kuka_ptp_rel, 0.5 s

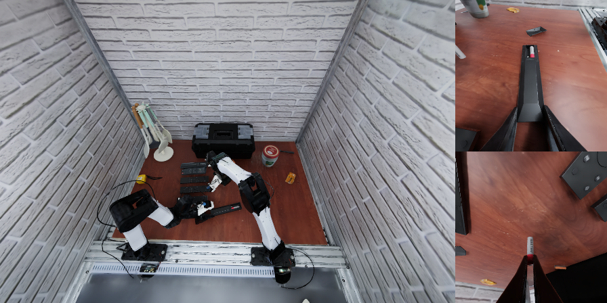R joints 38 126 106 -69 11 -96, 365 -68 69, 13 -14 -98, 73 68 0, 9. L joints -44 103 21 46 24 17, 199 3 13, 23 -81 -54, -96 -27 0, 41. Camera -112 -102 932, 63 2 -77, 3 -100 -1

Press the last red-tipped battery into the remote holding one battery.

R: PTP_REL {A1 -7.90, A2 -12.01, A3 -19.33, A4 7.68, A5 -17.52, A6 1.13}
R: GRIP(0.0)
L: GRIP(29.7)
